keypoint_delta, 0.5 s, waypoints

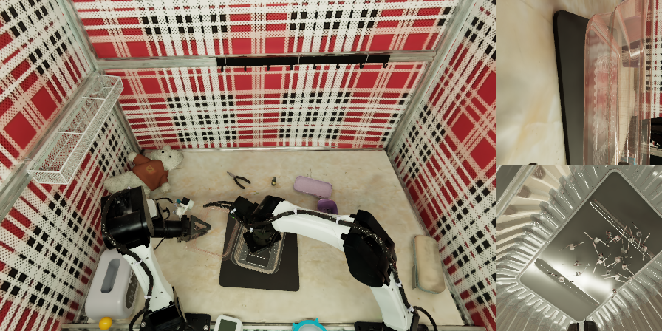R 18 824 377, -4 99 10, 90 -1 44, 5. L -176 850 452, 91 39 17, 41 -91 -10, 48. Camera 899, -2 75 66, 100 3 0

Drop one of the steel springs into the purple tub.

R547454521498499503488499503 L500500500498504500502496499
